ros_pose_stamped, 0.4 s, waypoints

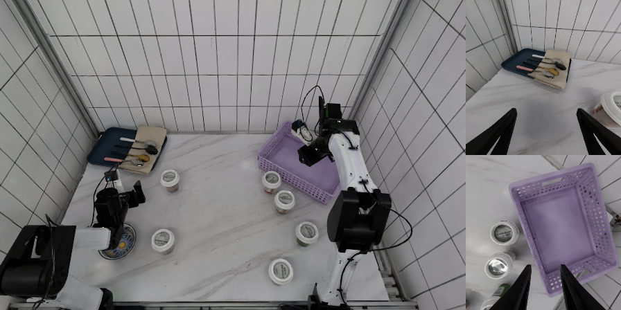R 459 -318 183, 39 13 -91, 55 -83 12, 44. L 397 325 95, 92 17 -35, 19 -98 3, 92. Camera -116 -62 889, 64 0 -77, 0 -100 0
right_pose: {position: {x: 0.4591, y: -0.3180, z: 0.1832}, orientation: {x: -0.933, y: -0.294, z: -0.208, w: 0.003}}
right_gripper: {position: 0.0440}
left_pose: {position: {x: 0.3971, y: 0.3252, z: 0.0954}, orientation: {x: -0.816, y: -0.085, z: -0.570, w: 0.043}}
left_gripper: {position: 0.0922}

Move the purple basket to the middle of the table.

right_pose: {position: {x: 0.4341, y: -0.3210, z: 0.1353}, orientation: {x: -0.880, y: -0.454, z: -0.139, w: 0.023}}
right_gripper: {position: 0.0452}
left_pose: {position: {x: 0.3972, y: 0.3253, z: 0.0955}, orientation: {x: -0.816, y: -0.085, z: -0.570, w: 0.043}}
